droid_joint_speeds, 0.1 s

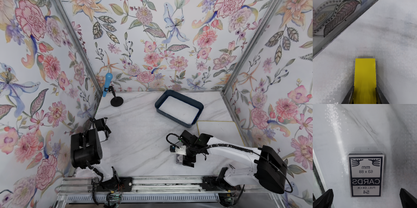R joints 51 76 44 -48 -5 -29, 138 -108 64, 4 19 -98, 99 -16 1, 93. L joints 19 97 35 10 -14 -17, 334 466 17, 50 42 -76, 66 -75 1, 28. Camera -124 61 886, 64 0 -77, -1 -100 -1

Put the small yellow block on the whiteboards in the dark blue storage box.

[0.00, 0.00, 0.00, 0.00, 0.00, 0.00, 0.00, 0.01, -0.35, 0.29, -0.70, 0.05, -0.02, 0.81]
